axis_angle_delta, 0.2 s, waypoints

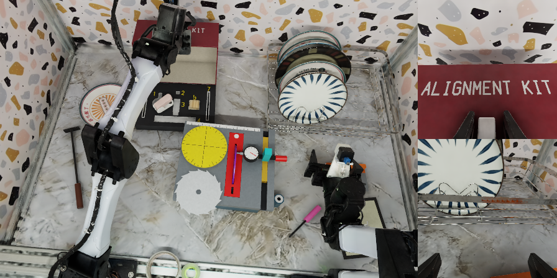R 351 -310 88, 96 -9 -26, -8 -100 5, 93. L 642 164 212, 81 3 -59, 3 -100 -1, 32. Camera -7 22 887, 43 2 -90, 8 -100 1

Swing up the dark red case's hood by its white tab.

right position: 0.0 0.0 0.0; rotation: 0.71 -0.63 -0.31 0.1
left position: -0.6 0.2 0.4; rotation: -0.35 0.90 0.28 0.7; gripper: 3.2
